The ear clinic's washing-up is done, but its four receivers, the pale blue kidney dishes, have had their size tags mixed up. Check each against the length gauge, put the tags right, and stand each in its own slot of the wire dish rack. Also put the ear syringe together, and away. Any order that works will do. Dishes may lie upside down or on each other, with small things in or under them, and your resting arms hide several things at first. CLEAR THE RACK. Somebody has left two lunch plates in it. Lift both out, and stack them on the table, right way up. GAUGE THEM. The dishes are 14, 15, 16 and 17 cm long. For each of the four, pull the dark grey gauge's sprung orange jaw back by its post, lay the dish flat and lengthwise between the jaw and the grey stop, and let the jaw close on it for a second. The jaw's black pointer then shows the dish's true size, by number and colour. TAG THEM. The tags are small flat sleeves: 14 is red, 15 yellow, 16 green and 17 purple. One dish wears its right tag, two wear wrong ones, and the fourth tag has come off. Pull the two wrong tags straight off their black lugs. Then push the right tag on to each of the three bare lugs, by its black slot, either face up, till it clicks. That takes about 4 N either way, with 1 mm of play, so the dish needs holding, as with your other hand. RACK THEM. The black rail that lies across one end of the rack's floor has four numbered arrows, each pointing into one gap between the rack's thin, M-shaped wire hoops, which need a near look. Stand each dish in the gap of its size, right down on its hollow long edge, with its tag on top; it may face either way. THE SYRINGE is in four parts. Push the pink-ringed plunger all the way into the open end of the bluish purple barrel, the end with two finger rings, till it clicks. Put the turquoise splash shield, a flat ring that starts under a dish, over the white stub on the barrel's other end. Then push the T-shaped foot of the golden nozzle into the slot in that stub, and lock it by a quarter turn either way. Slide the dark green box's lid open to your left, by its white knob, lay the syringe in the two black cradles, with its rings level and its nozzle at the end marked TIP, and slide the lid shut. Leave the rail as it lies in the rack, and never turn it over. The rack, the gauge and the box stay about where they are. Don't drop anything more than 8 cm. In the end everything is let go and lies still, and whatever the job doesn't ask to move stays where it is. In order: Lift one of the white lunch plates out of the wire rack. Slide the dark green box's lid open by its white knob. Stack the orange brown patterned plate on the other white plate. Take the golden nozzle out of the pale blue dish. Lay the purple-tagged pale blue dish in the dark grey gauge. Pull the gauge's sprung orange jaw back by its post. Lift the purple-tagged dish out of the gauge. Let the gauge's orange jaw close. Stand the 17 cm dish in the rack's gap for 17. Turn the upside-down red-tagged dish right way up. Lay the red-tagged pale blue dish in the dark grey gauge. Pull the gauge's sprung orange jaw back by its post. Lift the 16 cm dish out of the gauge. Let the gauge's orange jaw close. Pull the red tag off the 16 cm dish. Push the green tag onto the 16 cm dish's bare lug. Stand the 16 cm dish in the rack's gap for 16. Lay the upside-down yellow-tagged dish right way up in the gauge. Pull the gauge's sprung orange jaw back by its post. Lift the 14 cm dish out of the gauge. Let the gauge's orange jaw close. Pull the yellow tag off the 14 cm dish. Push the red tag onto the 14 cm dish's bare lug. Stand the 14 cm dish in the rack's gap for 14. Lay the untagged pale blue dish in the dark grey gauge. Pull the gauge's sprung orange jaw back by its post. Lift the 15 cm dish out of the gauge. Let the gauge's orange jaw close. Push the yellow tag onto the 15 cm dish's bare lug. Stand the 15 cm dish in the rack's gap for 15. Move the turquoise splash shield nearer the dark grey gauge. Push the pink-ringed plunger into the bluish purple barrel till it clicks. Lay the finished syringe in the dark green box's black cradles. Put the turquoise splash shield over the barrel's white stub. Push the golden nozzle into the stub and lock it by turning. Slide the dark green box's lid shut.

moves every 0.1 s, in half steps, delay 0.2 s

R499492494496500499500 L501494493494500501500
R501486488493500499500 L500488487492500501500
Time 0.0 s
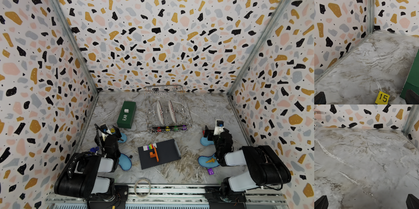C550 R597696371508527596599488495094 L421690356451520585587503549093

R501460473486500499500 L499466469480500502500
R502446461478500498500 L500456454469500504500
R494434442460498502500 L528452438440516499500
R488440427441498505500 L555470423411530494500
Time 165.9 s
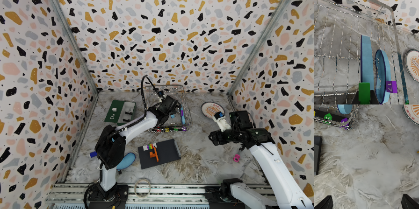C550 R582670340480587546592500539082 L519670386525563574591459504010

L513494500500506497490
L511494499500506497490
L511496499500506497490
L511496499500506497490
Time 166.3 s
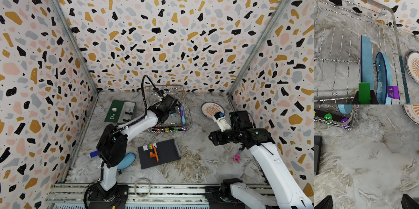C550 R582670340480587546592500539082 L519670387524562574591460504010

L510496497
L508498499
L506498499
hold
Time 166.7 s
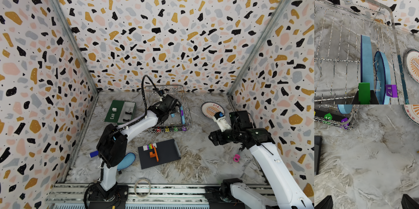C550 R582670340480587546592500539082 L520670387526562574591459502010

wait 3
L500508500
L502512501
L502520501
L500528500
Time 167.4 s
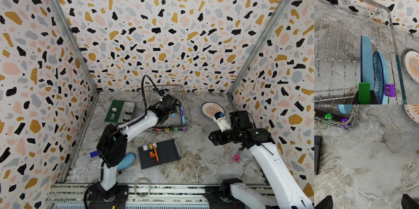C550 R582670340480587546592500539082 L521669387527562574591458501010

L496536499
L492540497
L493550492495498514490
L496556492493498525490
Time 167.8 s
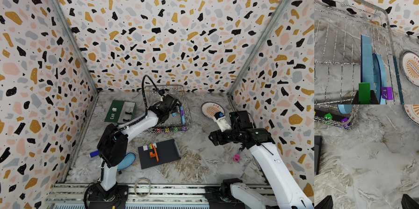C550 R582670340480587546592500539082 L522669388528560575590457501010

L503554492494498528490
L508546493494498528490
L507524488497498520490
L500512487497498513490
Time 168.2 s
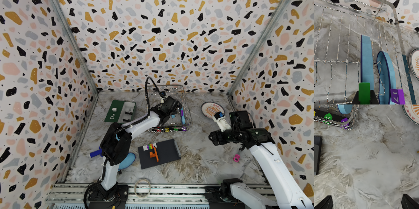C550 R582670340480587546592500539082 L522676389524563574593463502010

L491508488497498510490
L491508488497498510490
L491508488497498510490
L491508488498498509490
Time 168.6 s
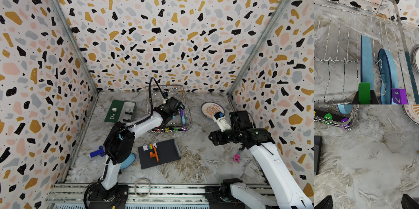C550 R582670340480587546592500539082 L524677389522564574594466501010

L492508491497498508490
L495506494
L495504496
hold
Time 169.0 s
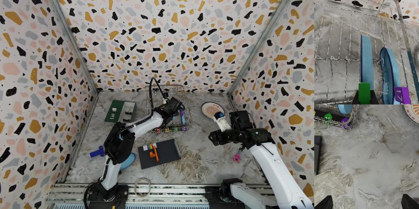C550 R582670340480587546592500539082 L523678388520565573595469502010

hold
hold
hold
hold
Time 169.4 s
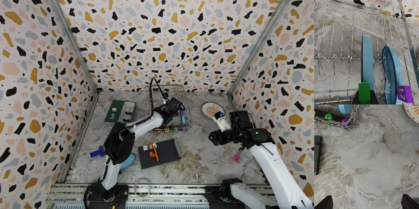C550 R582670340480587546592500539082 L522678388519566573595470502010

L507510498
L512522497502498501490
L522536494502498504490
L529548495
L526546500
L519538505
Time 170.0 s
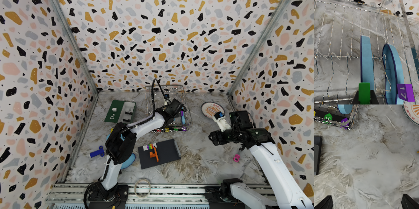C550 R582670340480586546592500539082 L524681387517566573596473502010

L511528506504496495490
L508528503502498497490
L503524502
L503524500
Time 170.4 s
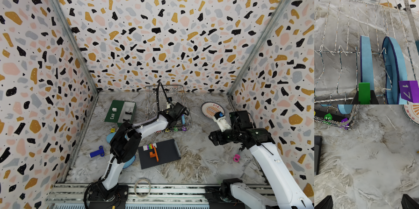C550 R582670340480586546592500539082 L527686386516567573597475502010

L501522498
L501520498
L501520498
L501520498
L501518498500500497530
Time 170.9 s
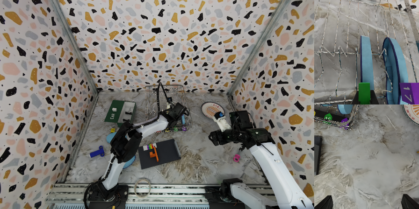C550 R582670340480586546592500539082 L527687387516566573597475502010

L501512498498500499530
L501506498498500499522
L500506497
L498506496
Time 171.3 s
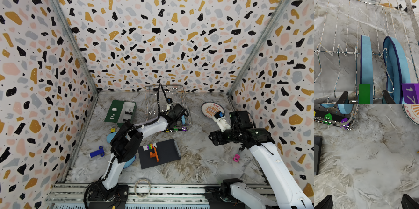C550 R582670340480586546592500539082 L528688387517566574596473502039

L498506496
L497494488
L493482479
L487458465495500504500
L478434450494498505500
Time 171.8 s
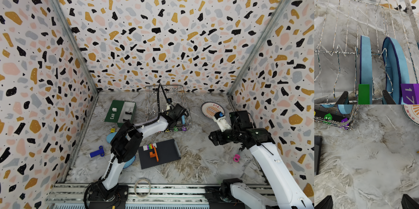C550 R582670340480586546592500539082 L528688387517566574596473502039

L438406434485482506506
L399382424482468504506
L346388418475442503513
L309408410466424504510
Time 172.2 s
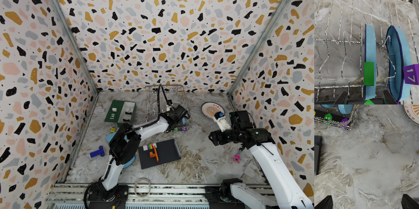C550 R582670340480586546592500539082 L527688381514570570597476504041

L288454414466412504515
L282492419465406506510
L291520421468410505515
L302536419471414505510
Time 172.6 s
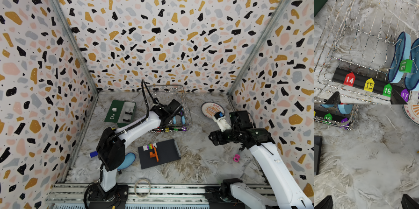C550 R582670340480586546592500539082 L504674369493580560589477540061

L316552423475420506514
L330562429478424506509
L350572439482432504511
L368580448486440505506
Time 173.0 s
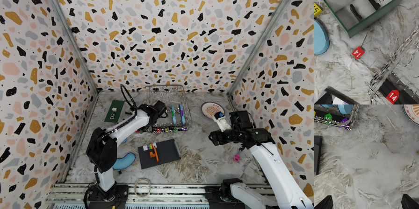C550 R582670340480586546592500539082 L476683361470587540564487576079

L402560457489460504506
L433538466489476504500
L462510478493488502500
L476496482494494501500
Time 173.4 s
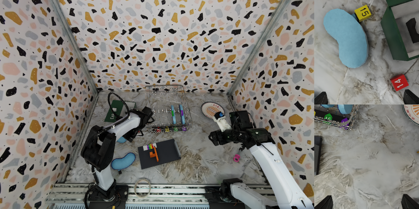C550 R582670340480586546592500539082 L457697355458588522540496592089

L482494481493496502500
L482492478492496504500
L481492475490496503500
L481492475490498503500
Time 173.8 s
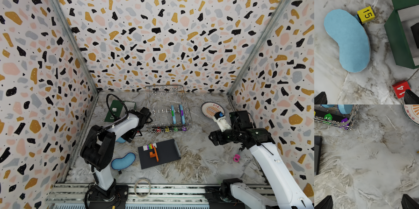C550 R582670340480586546592500539082 L455698356458588522538495592090

L484492478492498504500
L488492480493498502500
L494492485
L496496492
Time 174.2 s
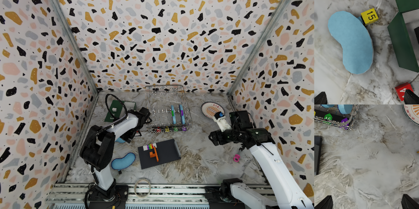C550 R582670340480586546592500539082 L454698354457588520537497593090

L498498496
hold
hold
hold
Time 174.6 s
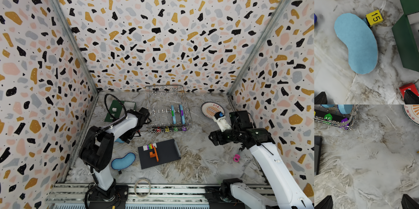C550 R582670340480586546592500539082 L453697353456588519537498593090

hold
R484498501493500512496 L491514508
R469496501483500525500 L481526515503502500500
R430486499459500556485 L461552531507504498500
R398480494436500582487 L449572546510508497500
R381470494420504600481 L456576550512510497500
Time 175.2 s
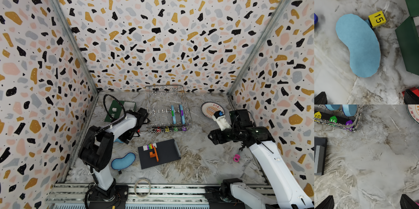C550 R579669341474586543591507540076 L451699353456588517535499594090

R374462486411506605487 L472572552512510497500
R379452490405510603481 L489564534506508499500
R385446494403514599487 L492560514498504503500
R395448502402516594482 L495542506
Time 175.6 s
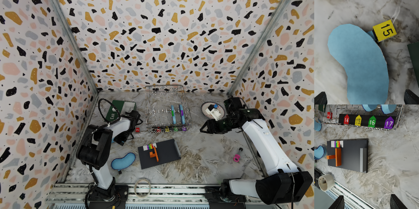C550 R561667343439578515578556527051 L442710355457588519535497594090

R401448507401516588489 L498528506
R427468506427510562490 L500516510
R449486506451506538495 L500514510
R474492500474504520500 L499514507
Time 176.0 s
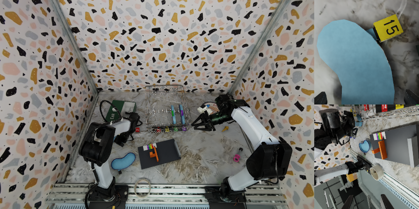C550 R545662344413549494549586489030 L441714355456588518535498594090

R487492497485502513500 L498514506
R492496497487500510500 L499512504
R495500494488500509500 L498508503
R495500494488500509500 L498502503502502501460
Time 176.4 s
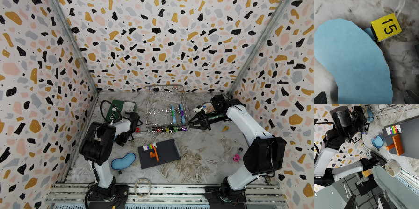C550 R541661345409540491541589479027 L441716356457588518535498594090

R495500494488500509500 L499500502502500501460
R495504494488500506500 L497498500500500500473
R496506495490500503500 L499498502500500500482
R499506494492500501500 L499498502500500500482
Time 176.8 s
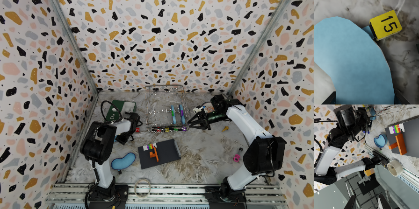C550 R540660345408537491538590478027 L441717356457588518536499593063

R499506494 L500498500500500500482
R501506496 L500480497
R501506496 L498462493496500502490
L499422484
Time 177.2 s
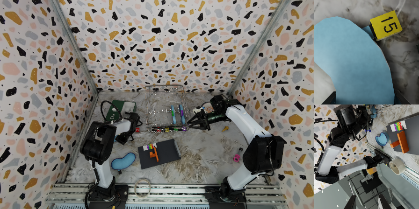C550 R540660344407536490537589474027 L441717356456588518536499593063

L502382481499502502490
L516336482515508497490
L529314479526516495490
L541308476535520491490
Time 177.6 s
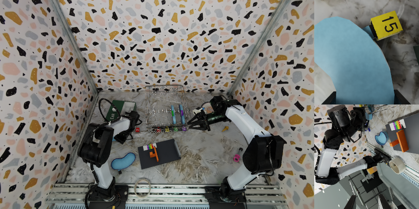C550 R540660344407536489537589473027 L441708355456588517536500593063

L547310478539522492490
L563318481547522486490
L574326479552524479490
L604336477561524467490
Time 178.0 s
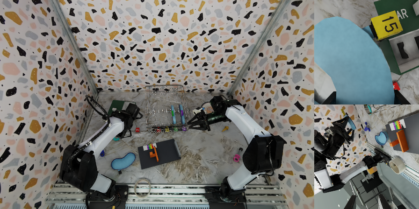C550 R540660344407536489537589473027 L447679353464585538545479587063

L623342479571522454490
L648354479579522440490
L663358485586520425490
L672362484589520415490
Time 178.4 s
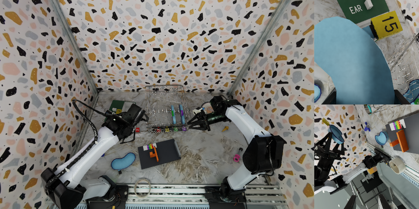C550 R540660344407536489537589473027 L464656347486574565553450569063

L673364483588520409490
L669406482578518406490
L663440480568516403490
L651482475553516402490
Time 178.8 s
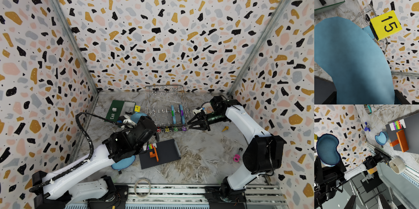C550 R540660344407536489537589473027 L491645341520546587541416535063

L647496470545518400490
L644508468536522401490
L642520461530524402490
L618542462520522432490
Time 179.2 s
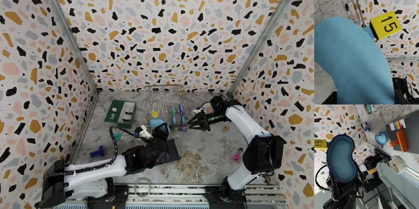C550 R540660344407536489537589473027 L512654338537522590520403515063

L594562464511520460490
L559522473508514471490
L529460485507510468490
L521422493509506462490
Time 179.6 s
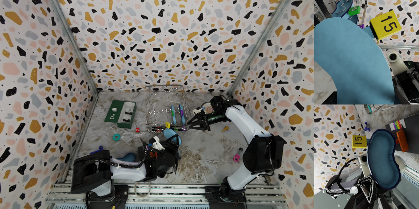C550 R540660344407536489537589473027 L528675333546515587512401510063

L516430492507506468490
L516438492506506472490
L515442491505506474490
L513446493506506476490
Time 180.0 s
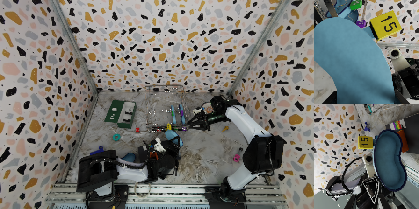C550 R540660344407536489537589473027 L529674333548512587508401509063

L512456494505506481490
L511472496503504487490
L510486497501504493490
L507492498
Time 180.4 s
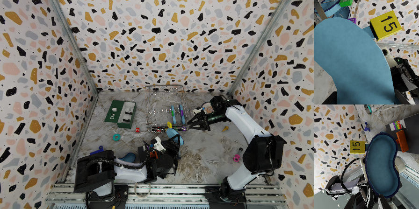C550 R540660344407536489537589474027 L530668332549506587499400507063

L506496499
hold
hold
hold
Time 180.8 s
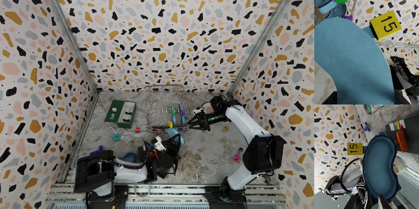C550 R540661344407536489537589474027 L531667332550504586497400507063

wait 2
R486502502
R471506505
R440512509
R417516516
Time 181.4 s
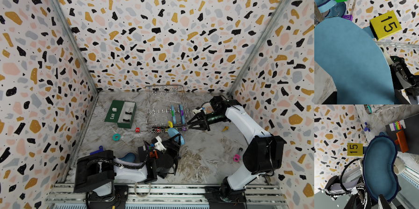C550 R539661344407536489538589474027 L531667332551504586496400507063

R414516519
R422512525500506500500
R447512517500506500500
R463514502498502499500
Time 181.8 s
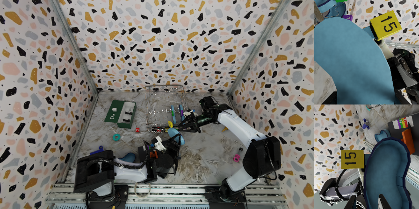C550 R526664342408537485540588475027 L531667332551504586496400507063

R481510498
R490502503
R497496510
R498494509
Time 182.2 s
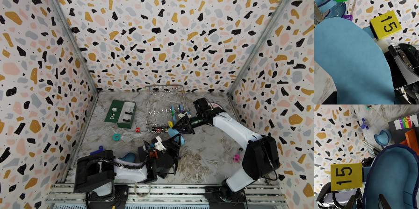C550 R521667340409538484541587473027 L531667332551504586496400507063

R498496509
R498496509
R499496507
R499498504
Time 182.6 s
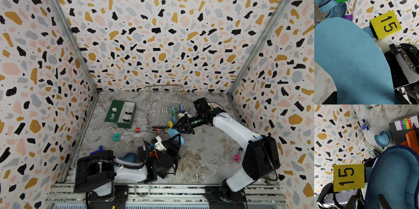C550 R520667341409538484540587473027 L531667332551504586497400507063

R500498503502502501474
R500498503502500501474
R502500501502500501491
hold
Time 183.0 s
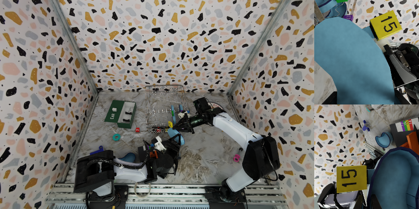C550 R520667342408537485540588473007 L531667332550504586497400507063

hold
hold
L501502498500500500519
L501502498500500500519
L501502498500500500516
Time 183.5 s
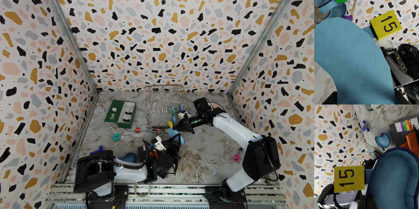C550 R520667342408538486540588473003 L531667332550504586497400507064

hold
hold
hold
L495502491
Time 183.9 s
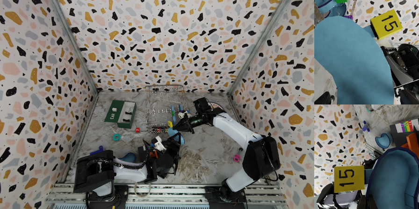C550 R520667342408537486540588474003 L531667332550504586497400507081

L488502483500498500500
L471502465499496502500
L454504452500492503500
L449512458498490506500
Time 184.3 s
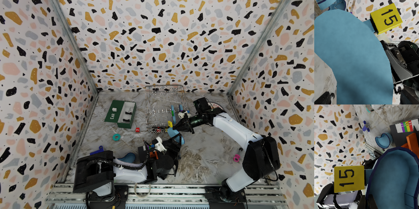C550 R520667342408537486540588474003 L532666330552503585496400507081

L452524470498490509500
R499506494510494497498 L460524489502496530500
R499516492524488496498 L464522495506504551500
R498536483554474489498 L452506493516518593496
